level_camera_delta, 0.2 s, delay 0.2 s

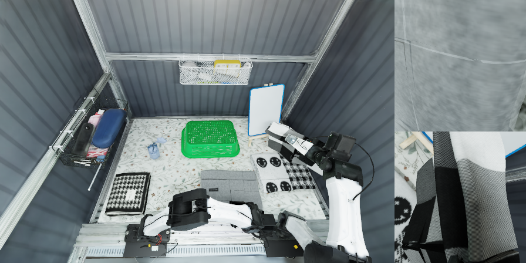R 460 571 414, 7 58 81, 50 -73 47, 9. L 180 831 227, -7 84 54, -3 54 -84, 47. Camera 864, 1 76 65, 100 -1 0

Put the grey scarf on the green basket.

R500500500500500500491 L508474498502500494489
